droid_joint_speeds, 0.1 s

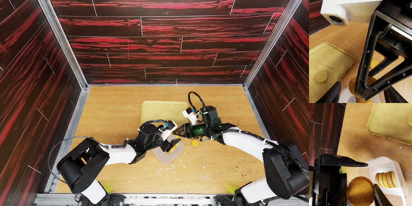R joints 24 87 47 -5 -45 31, 284 -46 142, 15 84 -52, 29 -54 -79, 41. L joints -45 92 35 35 14 6, 280 -29 133, 47 -80 -37, -86 -51 1, 64. Camera -116 57 885, 62 1 -78, 1 -100 -1

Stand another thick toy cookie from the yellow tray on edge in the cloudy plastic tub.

[0.00, 0.00, 0.02, -0.03, 0.01, -0.01, 0.66, 0.00, 0.01, -0.01, 0.01, -0.01, 0.00, 0.28]
